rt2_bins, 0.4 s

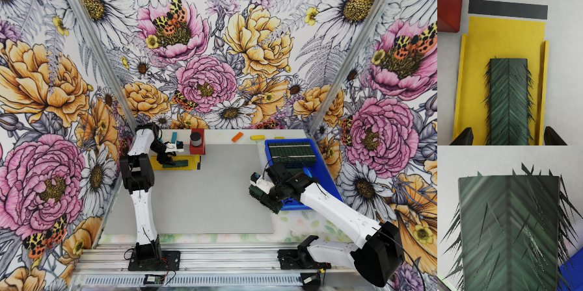R 212 -158 120, 23 24 -94, 74 -67 1, 38. L 463 287 72, 2 -46 -89, -100 -7 1, 62. Camera -134 51 885, 65 -1 -76, -1 -100 0

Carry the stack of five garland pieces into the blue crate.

0 168 57 134 131 124 36 179 128 128 128 128 128 128 78
